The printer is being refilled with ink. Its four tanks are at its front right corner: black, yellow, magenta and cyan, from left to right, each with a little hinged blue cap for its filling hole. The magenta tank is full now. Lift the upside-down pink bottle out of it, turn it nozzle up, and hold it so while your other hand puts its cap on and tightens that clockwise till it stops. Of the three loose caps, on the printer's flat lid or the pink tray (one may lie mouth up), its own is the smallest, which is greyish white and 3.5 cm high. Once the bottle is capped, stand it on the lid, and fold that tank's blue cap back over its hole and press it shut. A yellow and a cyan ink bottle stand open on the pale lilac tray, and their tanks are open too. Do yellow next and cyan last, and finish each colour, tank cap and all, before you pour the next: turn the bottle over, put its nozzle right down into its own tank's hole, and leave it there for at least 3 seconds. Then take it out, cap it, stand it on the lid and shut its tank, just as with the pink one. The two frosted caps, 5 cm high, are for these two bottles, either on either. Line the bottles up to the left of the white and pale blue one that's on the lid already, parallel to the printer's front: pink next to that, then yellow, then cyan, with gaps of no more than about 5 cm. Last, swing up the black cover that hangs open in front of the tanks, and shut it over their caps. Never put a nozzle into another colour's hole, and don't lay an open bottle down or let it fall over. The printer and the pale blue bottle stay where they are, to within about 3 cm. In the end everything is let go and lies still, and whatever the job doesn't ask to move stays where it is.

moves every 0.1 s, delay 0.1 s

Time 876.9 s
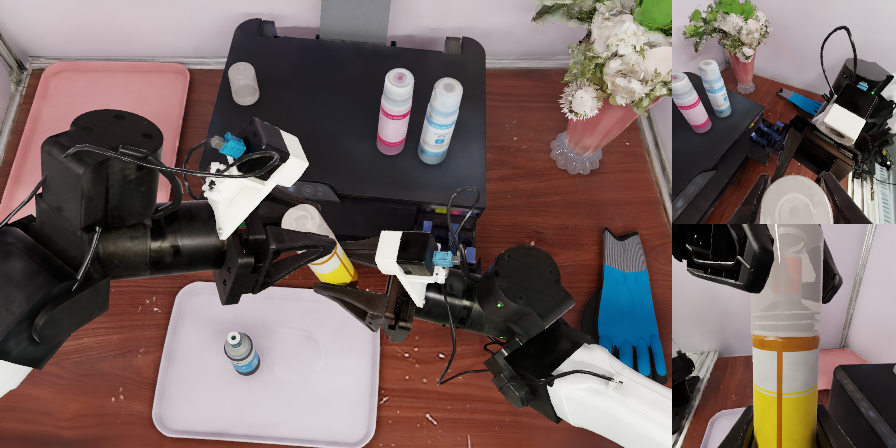C563 R498640308403493523523496597036 L499620308589538525532488406036

R499497501 L499501498
R499498501 L499503499
R500498501 L500503499
R500498501 L500502499
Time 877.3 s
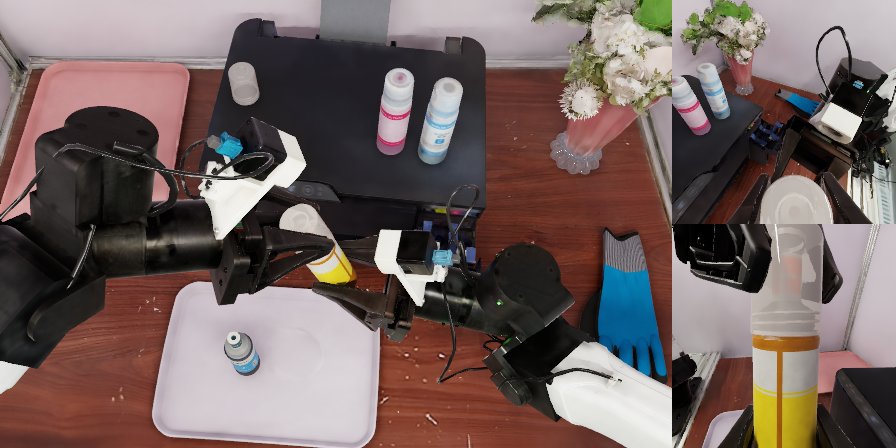C563 R497640308403493522522496597036 L498620307589538525531488406036

R500498501 L500502500
R500498501 L500502500
R500498501 L500502500
R500498501
R500498501
R500498501
R500498501
R500498501499496500500 L501502499501505500490
R500498500498491500500 L501502498503511500490
R501498499497486500500 L501501497504517500490
R501498495496482501500 L503501493506521500490
R501498491496480501500 L503502490507523500490
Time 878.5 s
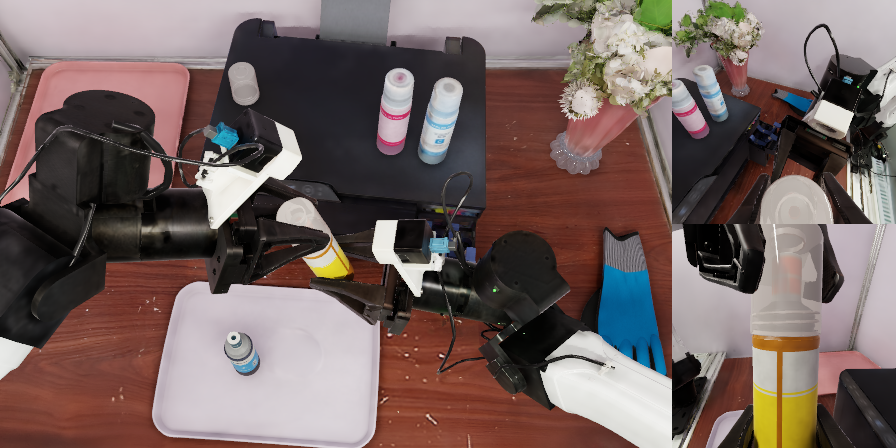C563 R497640310401493515516499599036 L498620310591538517522490403036

R501498489496479501500 L502502488507524500490
R502497486496482500500 L501501485506520500490
R503497482497484500500 L502501482506517499490
R503498482497487499500 L501502481504513499490
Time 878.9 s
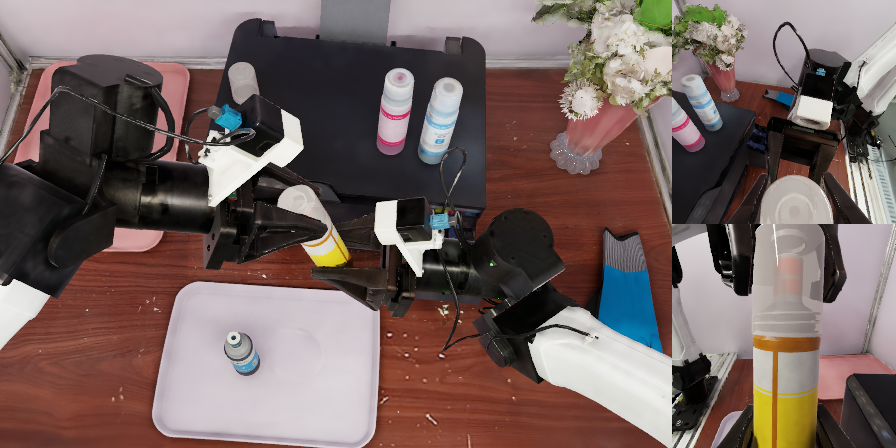C563 R497640311401492508508501600037 L498619311592538508511493401036

R502499484497489499500 L501502484503510499490
R502499487498491499500 L501502487502507500490
R503499489499492499500 L501502489502506500490
R503499492499494500500 L501502491501504500490
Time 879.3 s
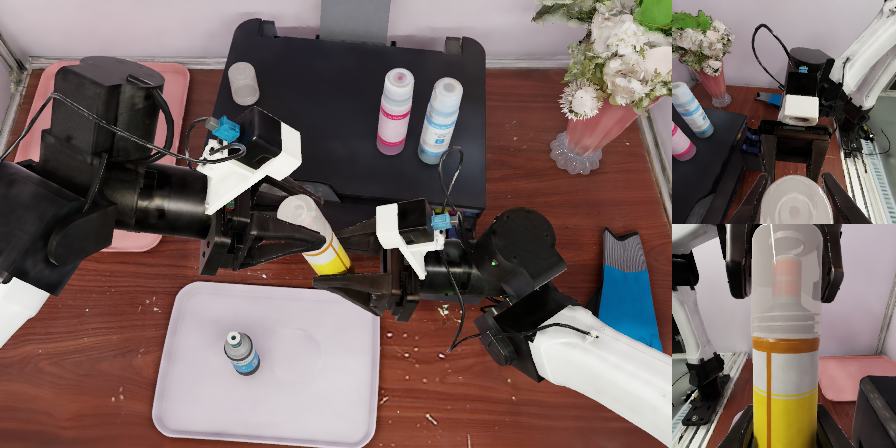C563 R497640309400492502501503600036 L498619308593537503505495400036

R502499494500496500500 L501502494
R501499495500497500500 L501501496
R501499497 L500501497
L500501498
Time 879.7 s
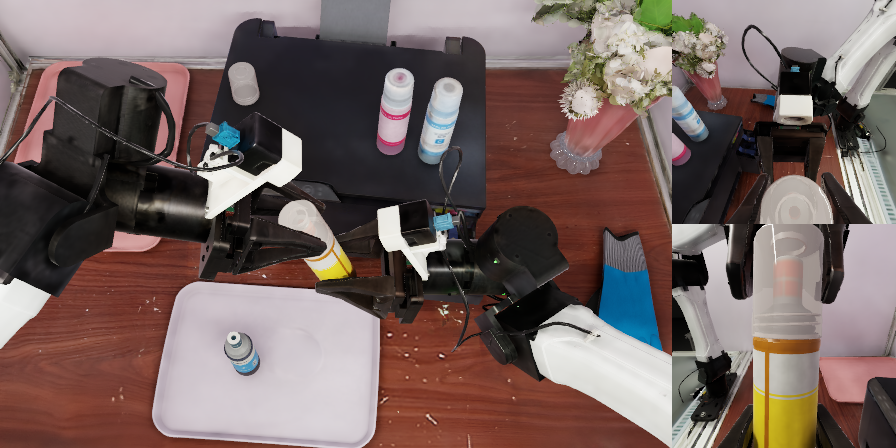C563 R497640307400492498498503600036 L499619307593536500502496400036

hold
hold
R500499502 L499501502
R500499502 L500502502
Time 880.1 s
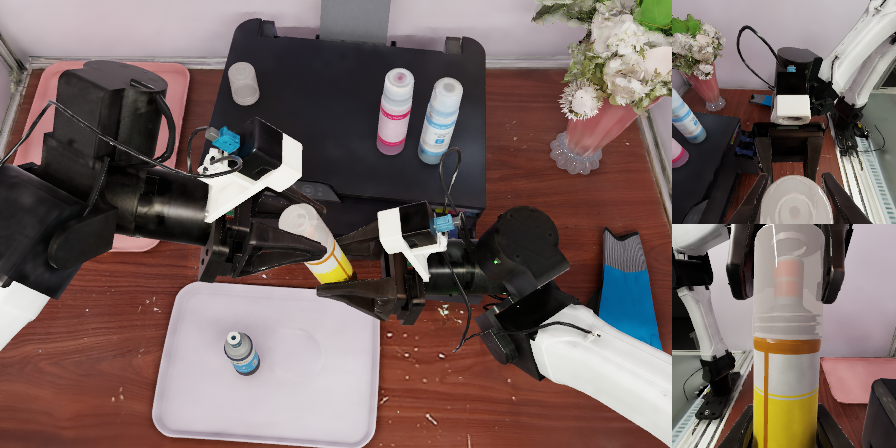C563 R497640307400492496496503600036 L499619306593536500501496400036

R500499503 L500502502
R500499503 L499502502
R500499503 L500502502
R500499503 L499502502
R500499502 L500502502
R500500502500501500522 L500502502
R500499502500501500522 L500502502
R500503502498502499513 L500497503
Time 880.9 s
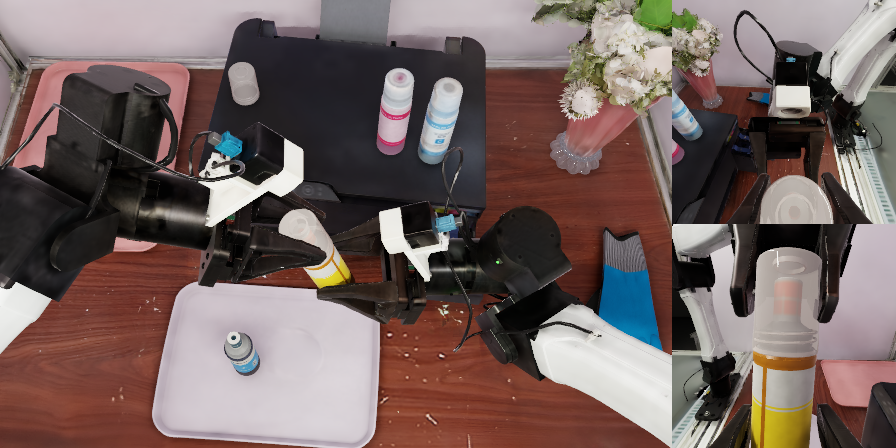C563 R497633306401488495496495600057 L498625305591540496501489401036

R499520504493502495500 L500484508506498497490
R498529505490501493500 L501480508508499495490
R498529505490501493500 L501481507508499495490
R509526505491502492500 L502484505507499496490
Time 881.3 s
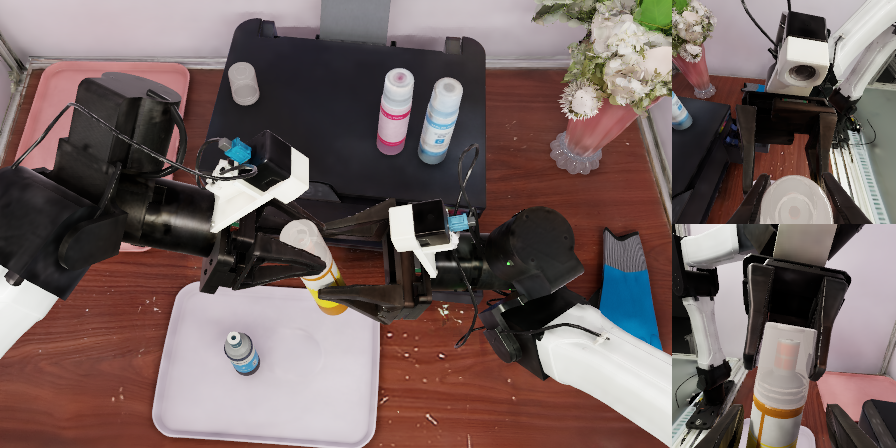C563 R498634306401489497497497600057 L499623305592540498501491400036

R520520506493503491500 L501489504505499497490
R534512506494507488500 L500492502503500498490
R543504503496509487500 L499495501
R532503497497506489500 L499498499
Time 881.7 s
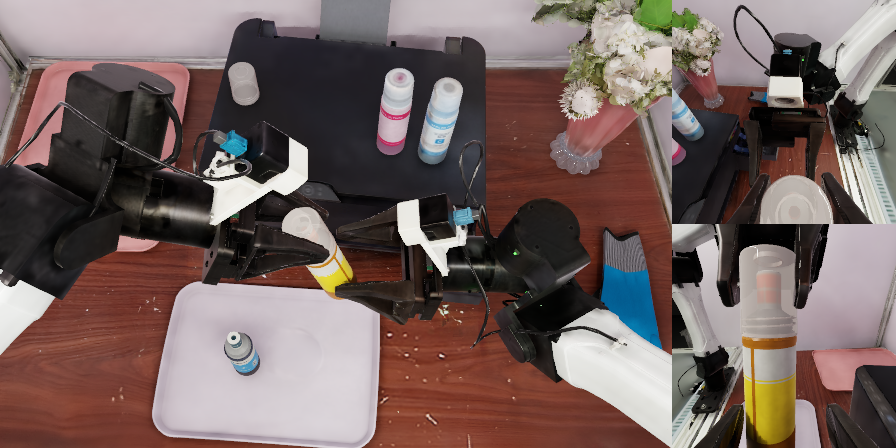C563 R506638310400498507507504600057 L499620306593538500501496400036

R520511497491507488494 L500502509499497501490
R510517500486509487494 L501504519498494502490
R509514502485511487493 L503507533498490504490
R509508503488512489500 L505512545498487505490
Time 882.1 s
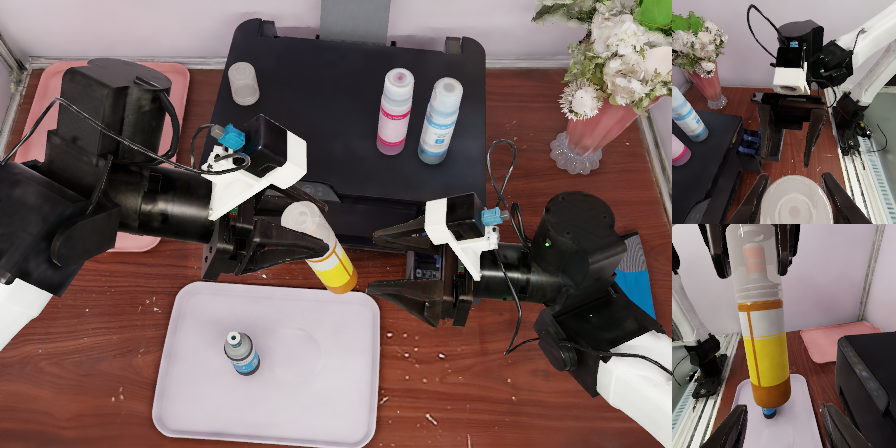C563 R512643310402512517518513598050 L499619309593538503505496400036

R508506502489512490500 L506515550497486506490
R507506502489511490495 L505516552497485507490
R507504501490511490495 L505514552498484507490
R507502502491511491500 L504513552498484507490
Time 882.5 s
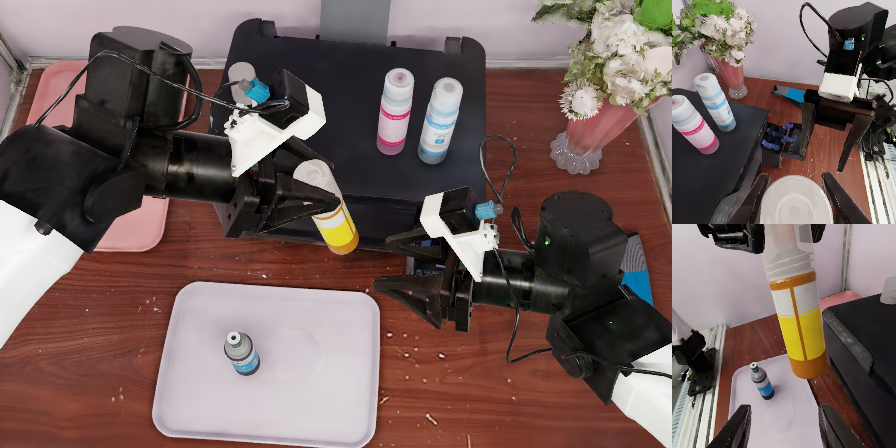C563 R514646312407525527532522592044 L502623324589543514518495402036

R506499500494508494500 L502511539498487505490
R506499500494508494495 L502512540498487505490
R506498500493509494495 L502514542498486506490
R506496501492510493500 L503514550498485506490
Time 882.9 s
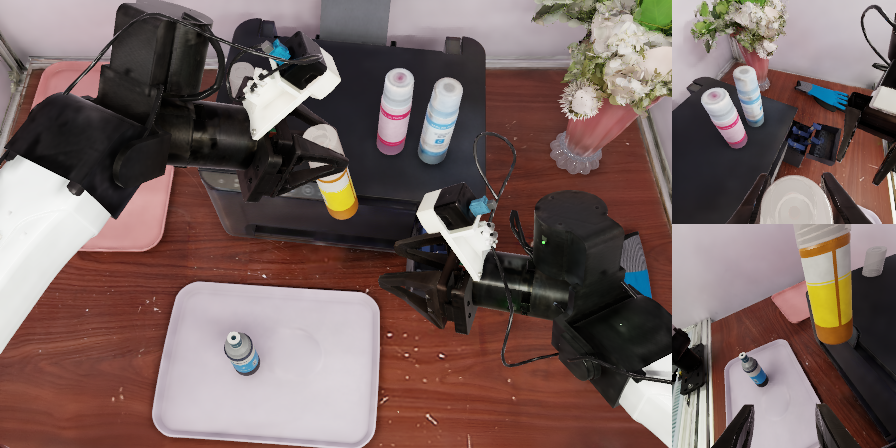C563 R517650313413536533543526586040 L503624335585547524529495404036

R504494500495507495500 L502515540497488505490
R505495500494508495495 L501517540497487506490
R506498500493509495495 L501516541497486506490
R506497500492510494500 L502514547497485507490
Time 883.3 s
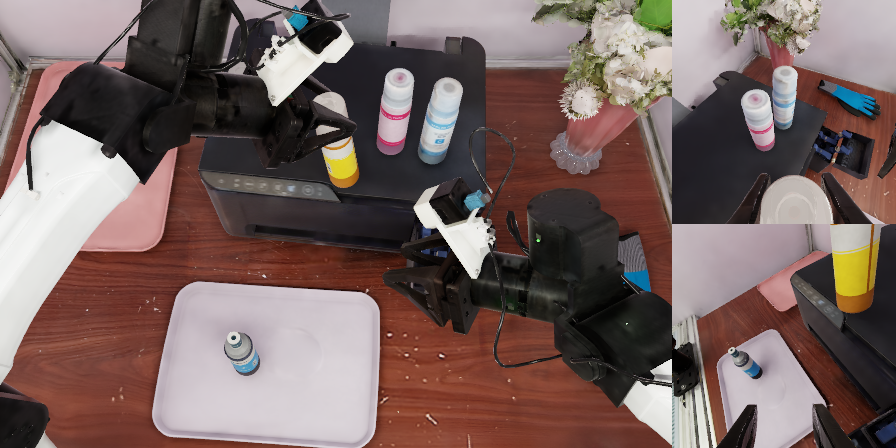C563 R518651313419545538553528580035 L505626348580550533540496408036

R505494501494508496500 L500517536496488506490
R506496502493510494500 L500524536495487507490
R507500502490512493500 L499528536494486508490
R505500502491510494500 L499523533495488506490
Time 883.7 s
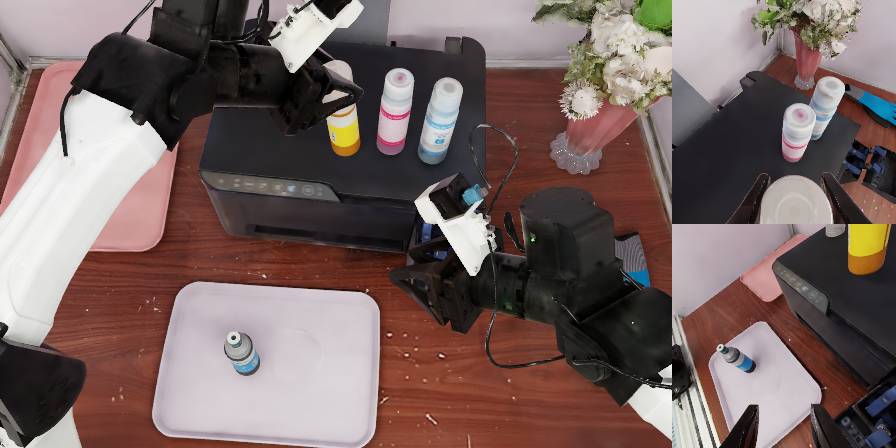C563 R520652314427554542563530572035 L506628360574553541550498414036

R508503503489513492491 L499529523495491505490
R510505503487515490491 L497534512495494505490
R510505503486517489491 L497528507496496504490
R512506504485519488500 L498521506498497503490
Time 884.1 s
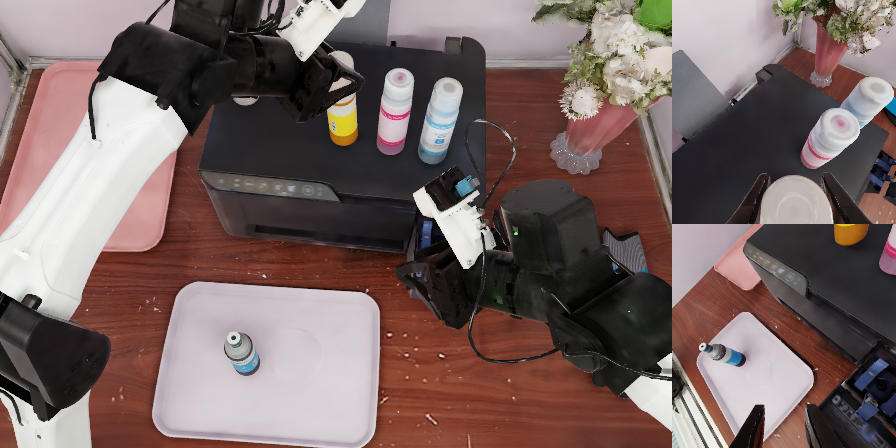C563 R523654315440566544575530559025 L506635364569558544555497417036

R514509504484520488493 L499511505499497502490
R515510503483521487495 L499508505
R516510502483521487493 L499508504
R515509501484520487500 L500508503
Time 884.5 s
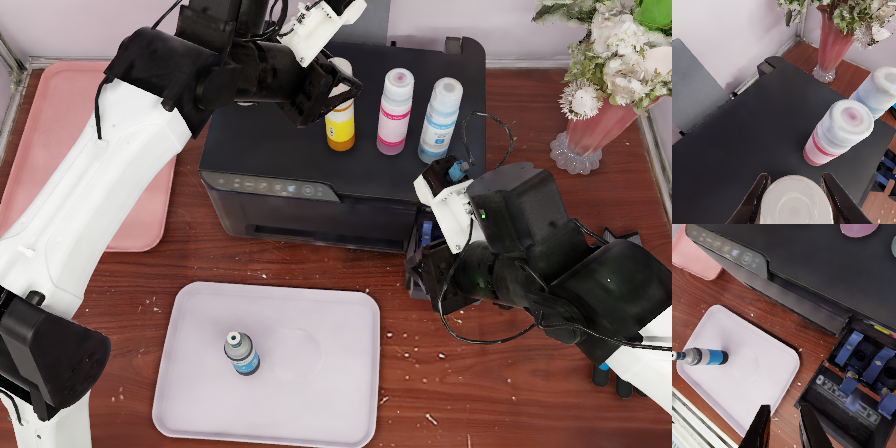C563 R526658317458581542589526539016 L506635365568558545557497418036

R516509500484520487493 L500512503
R516509500484520487500 L501516502
R516509499483521487500 L501515501
R516509499483521486500 L499513498
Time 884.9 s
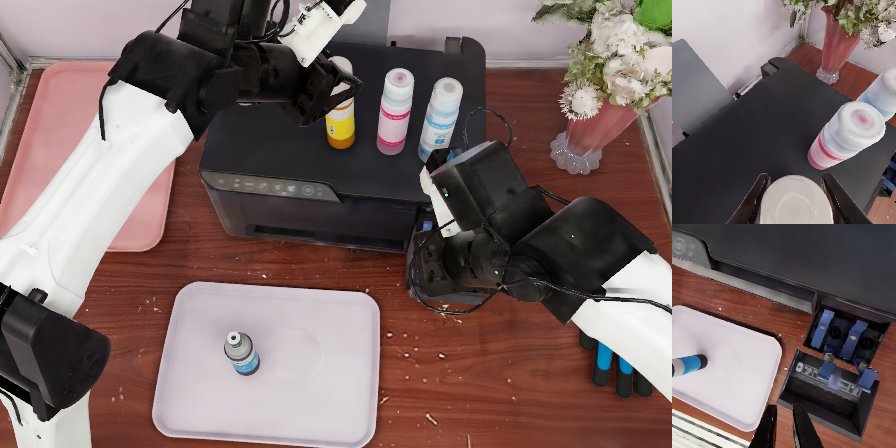C563 R530661319478591535597517517009 L506636367568556547557498418036

R516509497483520486500 L498513497497500502519
R516509496483520486500 L498514496497500503519
R515508494486517488490 L498513495496500503515
R513505494488514490490 L498507496498500502500
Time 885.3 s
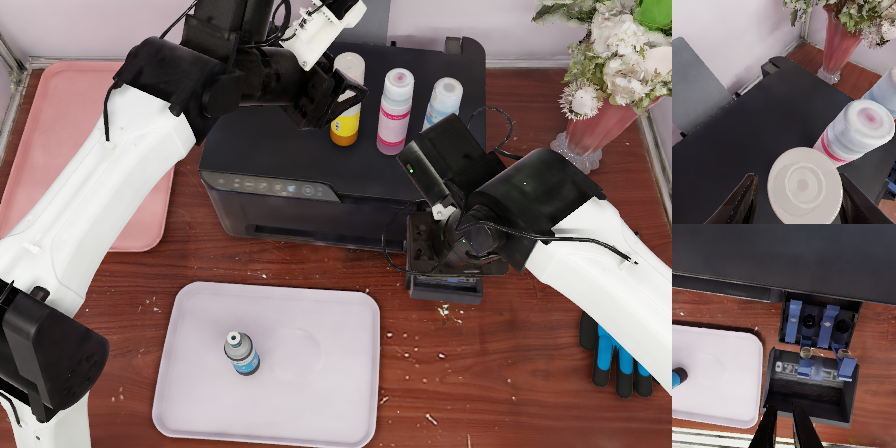C563 R533664321496597523600505497000 L506639367568557546558497418054

R511502493492509493500 L493501492
R508498494495506496500 L488498489
R506498495497503498500 L483491485
R504497496 L480481485
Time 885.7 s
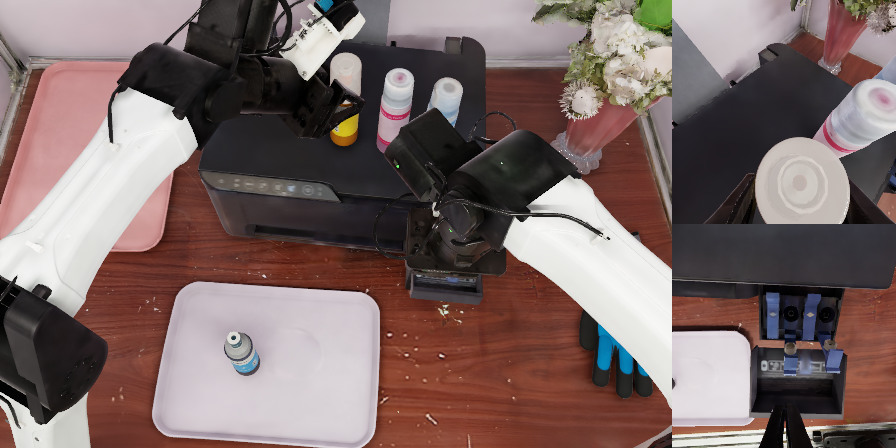C563 R535666319503598518600499490000 L503642364566561544558496419054

R502497498 L480477486
R502497498 L483480487
R502497499 L488487488
R501499499 L490492489
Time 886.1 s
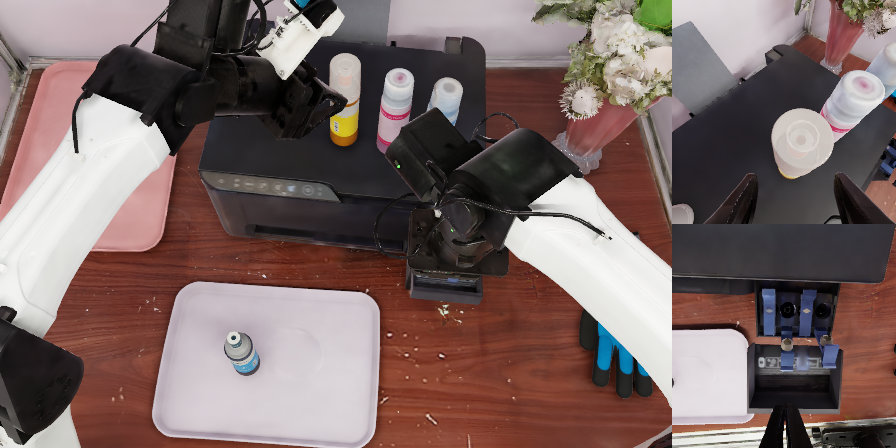C563 R535665319503598517599499490000 L499637362566559547559497420054

L491493489
L491491489
L490489489
L492488490
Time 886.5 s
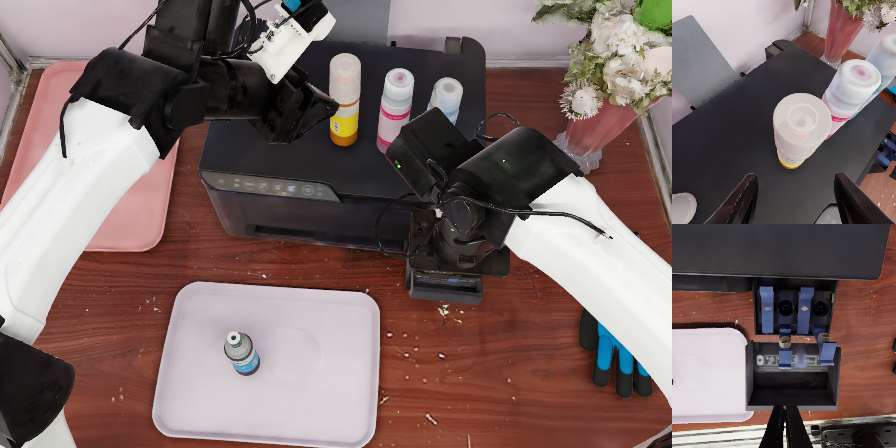C563 R535665319504599516599498490000 L497637361566560546559497420054

L494490492
L496492493
L497494494
L497494494
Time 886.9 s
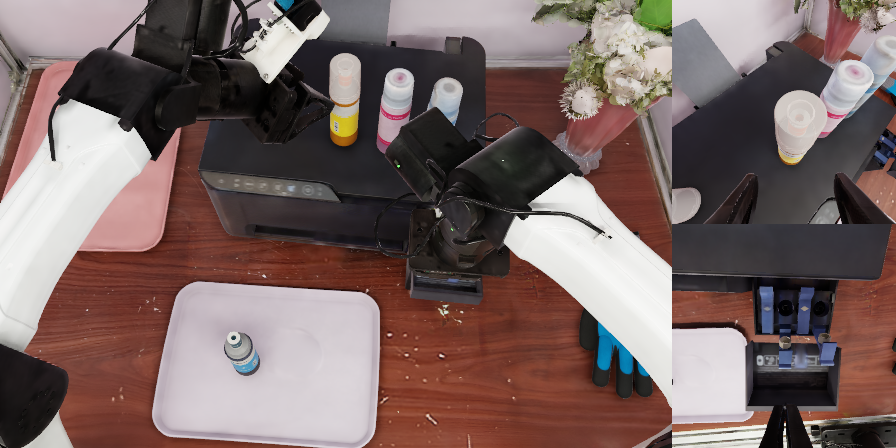C563 R535665319504599516599498490000 L496636360566559546559497419054

L498493495
L499494496
L500497498
hold
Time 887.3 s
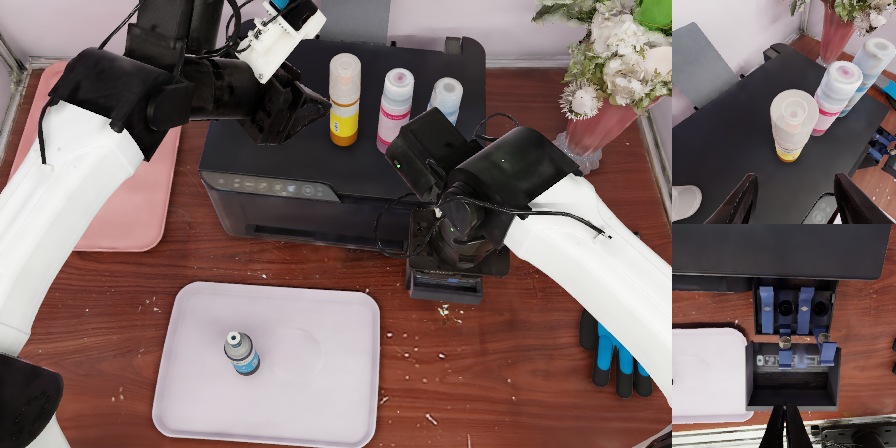C563 R535665319504599516599498490000 L495634358567558545558497418054

hold
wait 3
R500509499 L494506495500501500500
R500519498499500500500 L489510489
R501526497498500500500 L481515481500503499500
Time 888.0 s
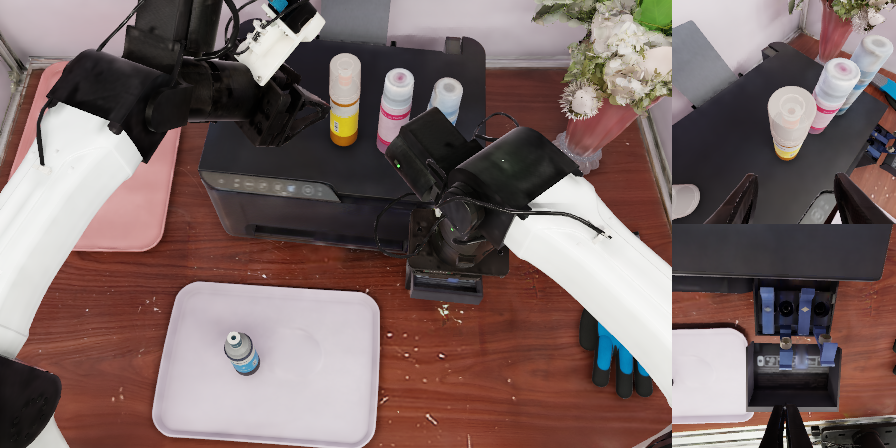C563 R535666319504599516599498490000 L493638357567561543557495418054

R501526496 L477510477503504498500
R499521498499500502500 L478506478506505497500
R498514501501500502500 L479506478507506496500
R498509502503500502500 L481508478507507496500
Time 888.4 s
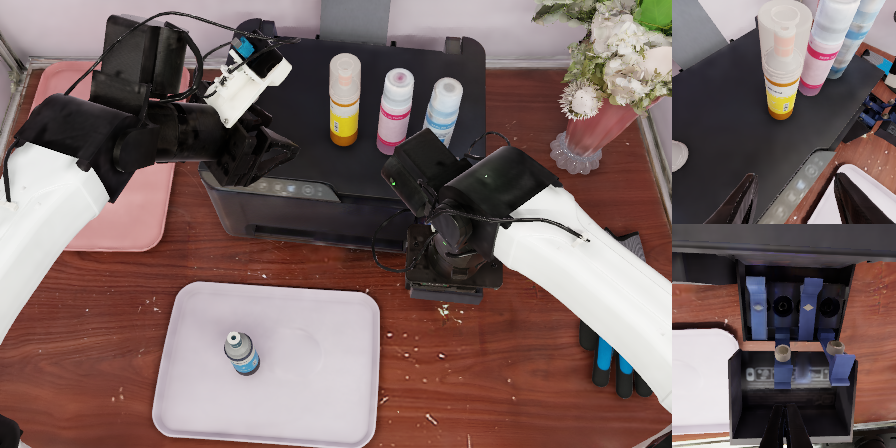C563 R536674318505599514599496490000 L484644348568561541556494417054

R500506503504500502500 L480511477506507496500
R501504504507500501500 L479512476505507497500
R502501506510500500500 L479512475505507497500
R503497509513500500500 L479513475505507497500
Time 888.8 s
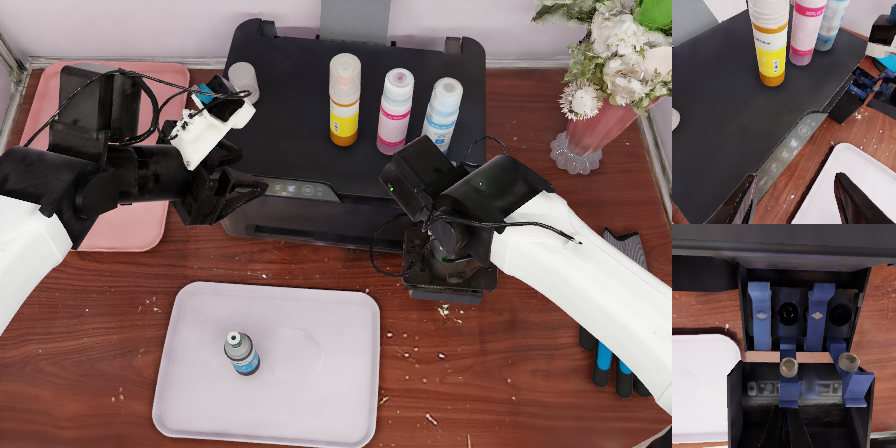C563 R535677319504599516599497489000 L475650339571559539552494415054

R503495509511501500500 L479514474505508497505
R502494508509501500500 L479515474505508497505
R502495507507501500500 L480516473505508497500
R501496506506501500500 L480517472504508497500
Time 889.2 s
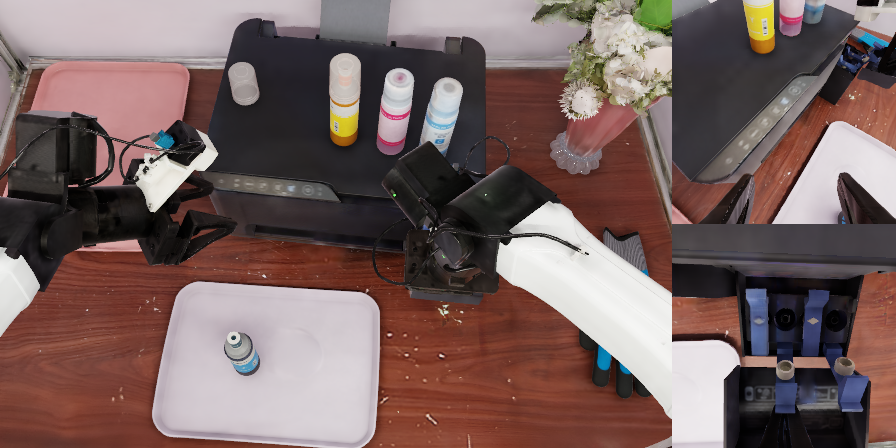C563 R536676320504598521599498489000 L466656330573557538549494413058

R501496505506501500500 L479517471503509497500
R501496505506501500500 L479518470502509497500
R501496503505500500500 L481521467501509497500
R501497502503500500500 L484524463501510497500
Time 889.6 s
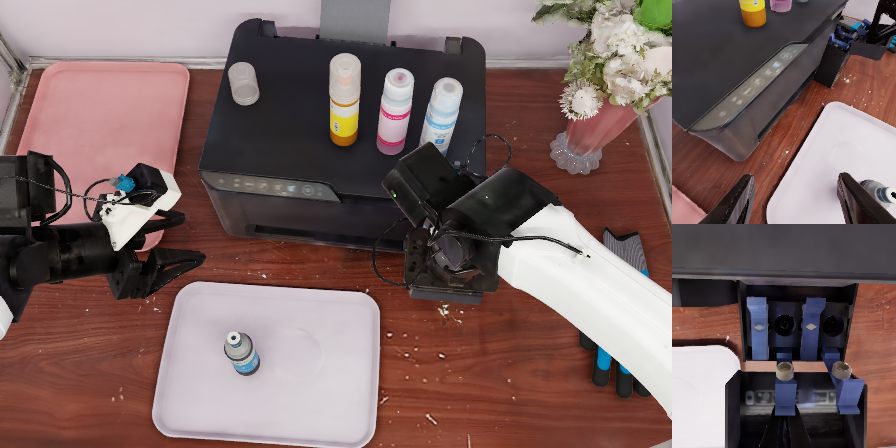C563 R536676321505597525599498489000 L457662323575555537546497411058

L486524462501510497500
R501498501501500500500 L493525460501510496500
R501497502502500500500 L500526459502509495500
R501495503503500499500 L505526458502509494500
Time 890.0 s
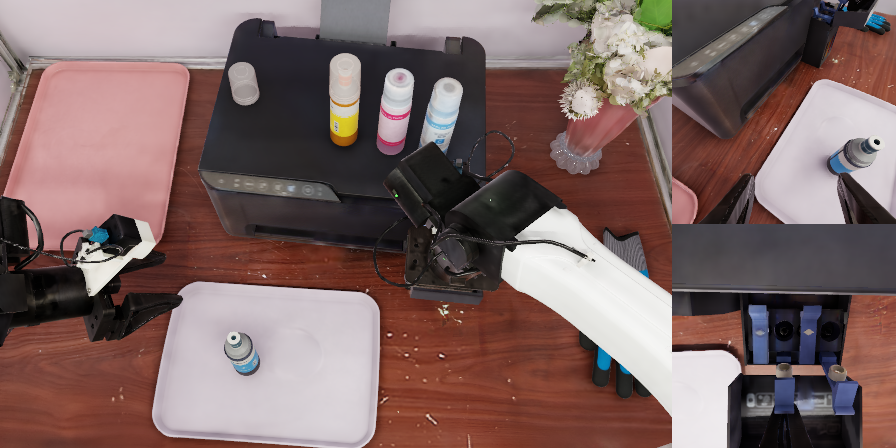C563 R536675322505596528599498488000 L452672310578553533540497408058

R501494506500499500500 L513524461502508493505
R501493509497499500500 L519523465502507493505
R501492511496499501500 L521519471502505493500
R501495513501499500500 L521514479503504494500
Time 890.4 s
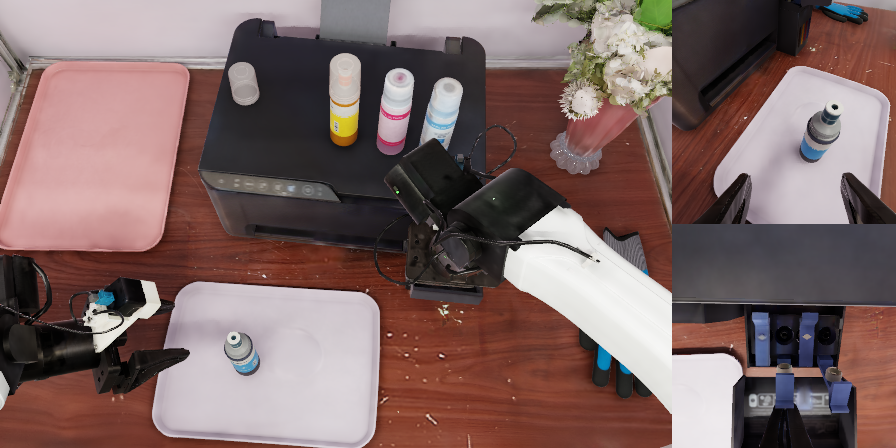C563 R536672324504595530599500488000 L455680299581550530536498407063

R502501511505499498500 L521510485502503494500
R502503513511499497500 L515505492500502495500
R503501518517499496500 L509501497499500495500
R503497525522499497500 L504498501498499496500
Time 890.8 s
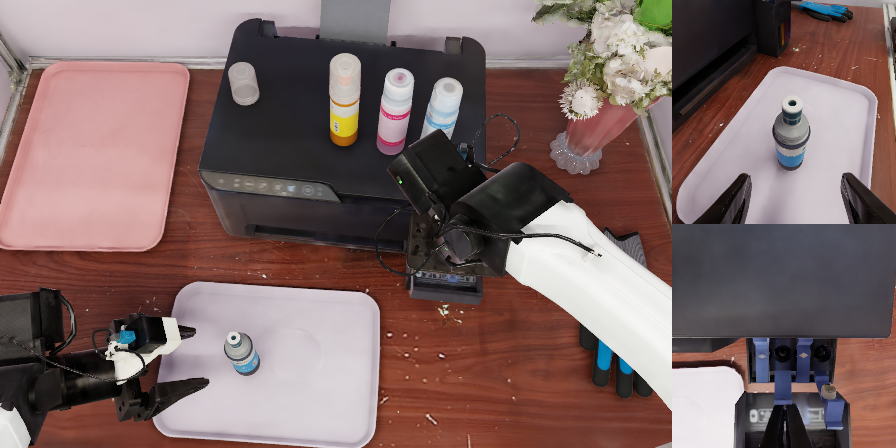C563 R538673328507592539599498487000 L459683296583546530533501406063

R501493531525498497500 L504499499497500496500
R501495535523499498500 L504499498497501497500
R500498536522499498500 L504500497497501497500
R498496528516499499500 L503501498497501498500
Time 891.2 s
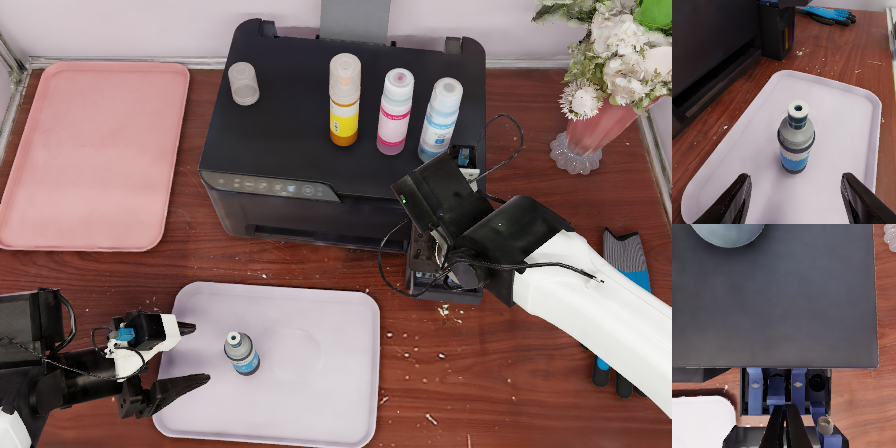C563 R539675333509584553599497488000 L460682296584545531534501406063

R497492522512499500500 L502501498497501498500
R496488516509499501500 L501501498
R496490513506500502500
R498494507503499501500
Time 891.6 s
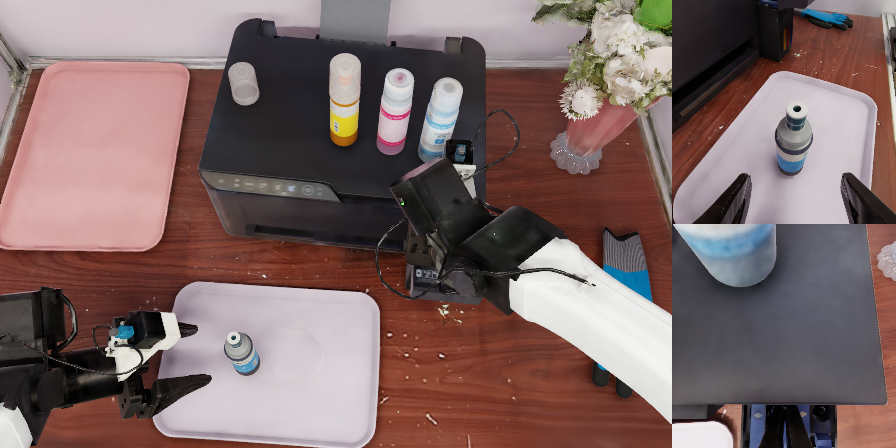C563 R538674338509579561599498488000 L460683296585544529534498406063

R499497504
R499502503
R500506502
R500511501
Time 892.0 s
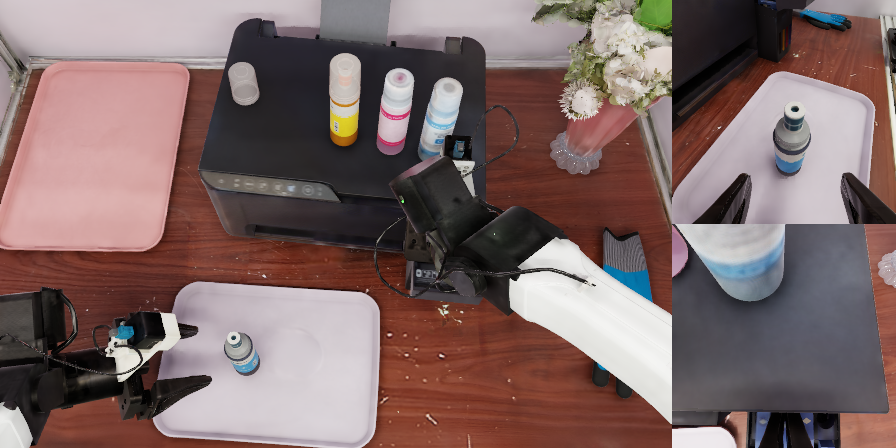C563 R537673339508577563599498489000 L460683295585544529534497406063

R501517499
R502520498
R502521498
R502522498
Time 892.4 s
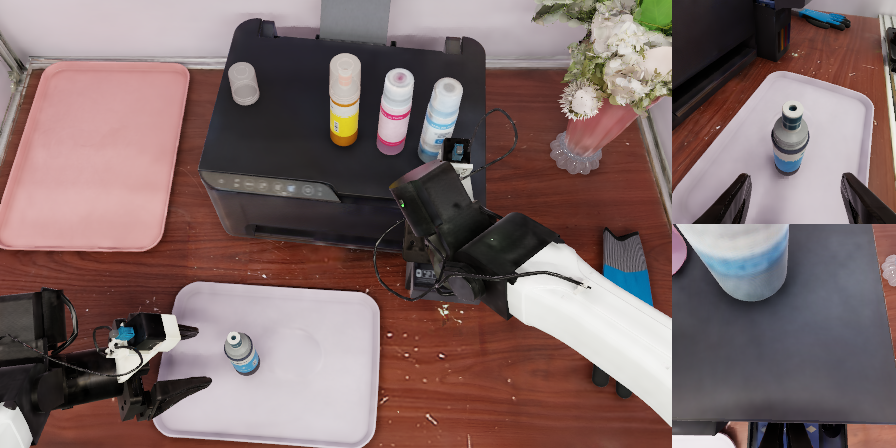C563 R537676340507576565599500489000 L460683295585544528533497406063

R502524497496500499500
R503524495495500498500
R503524493494500498500
R504524492493499497500
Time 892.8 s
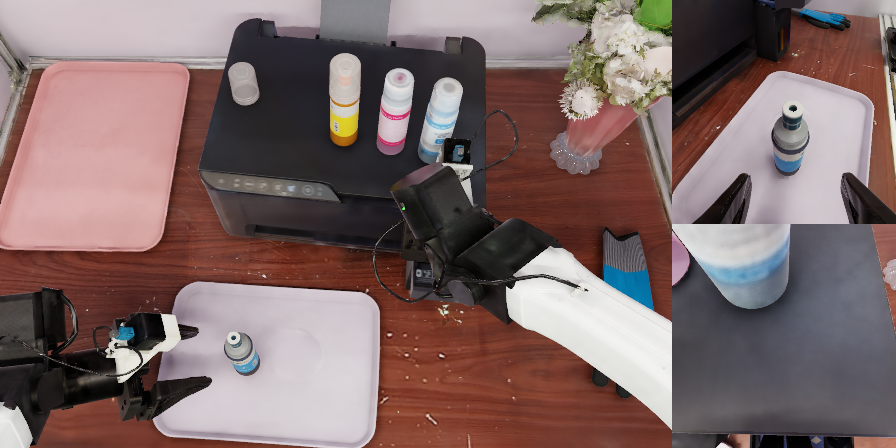C563 R537676341507574567599502489000 L460683295585544529533497406063

R504524492492499497500
R504524492492499497500
R504524492492500497500
R503513492492499497500
R503502492492499497500
R506489486492499497500
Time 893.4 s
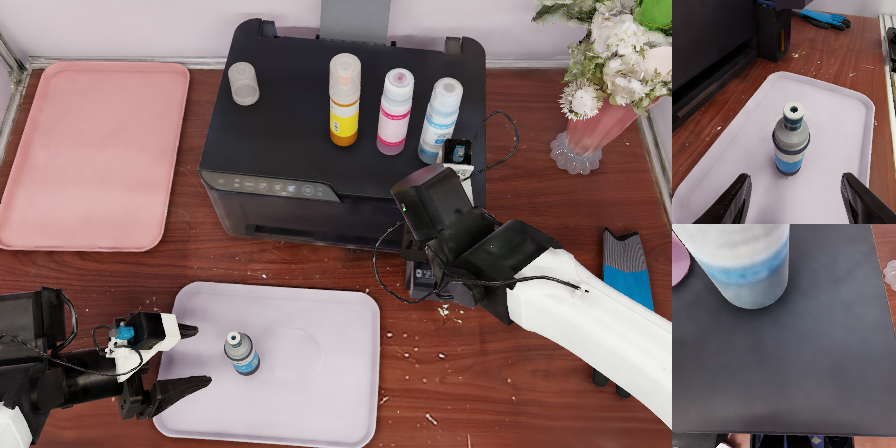C563 R537676340507574567599501489000 L460683295585544529533497406063

R509476482493500498500
R510466480496500499500
R518465478
R523470477500500500500
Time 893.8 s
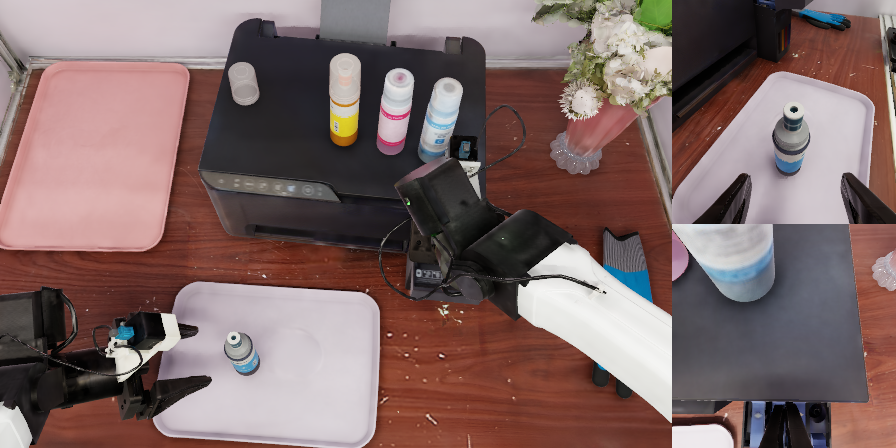C563 R540668336508576564599499489000 L460683295585544529533497406063

R526480478
R524490480
R521498482497499498500
R513502486496498499500
